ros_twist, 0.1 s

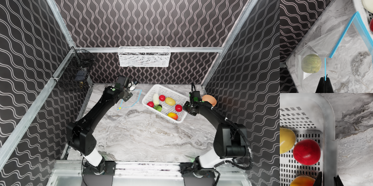R 388 -309 105, 46 -7 -89, -52 -83 -20, 17. L 427 152 257, 67 -7 -74, -58 -67 -46, 1. Camera -97 38 884, 64 2 -77, 2 -100 -1

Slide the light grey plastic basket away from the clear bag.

right_twist: {linear: {x: 0.077, y: -0.053, z: 0.006}, angular: {x: 0.00, y: 0.00, z: 0.32}}
right_gripper: {position: 0.000}
left_twist: {linear: {x: 0.000, y: 0.000, z: 0.000}, angular: {x: 0.00, y: 0.00, z: 0.00}}
left_gripper: {position: 0.000}
